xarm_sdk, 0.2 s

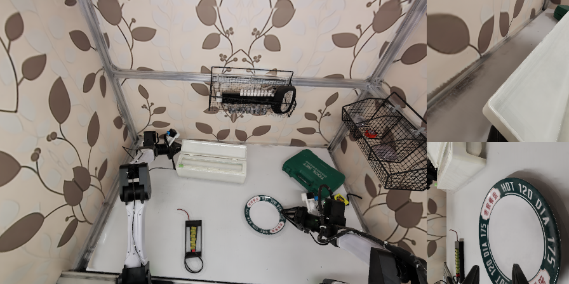R 283 -212 75, 49 72 -49, -6 -53 -84, 27. L 620 264 75, 47 -82 -31, -86 -51 7, 0. Camera -107 63 872, 70 4 -72, 6 -100 1
right.set_servo_cartesian([283.0, -211.8, 74.9, -120.1, -12.8, -27.1])
right.set_gripper_position(248)
left.set_servo_cartesian([620.4, 264.3, 75.1, 168.0, -71.3, -47.6])
left.set_gripper_position(0)

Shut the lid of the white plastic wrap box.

right.set_servo_cartesian([240.8, -228.4, 54.1, -119.8, -2.6, -32.8])
right.set_gripper_position(257)
left.set_servo_cartesian([587.5, 262.3, 143.9, 181.1, -73.5, -61.1])
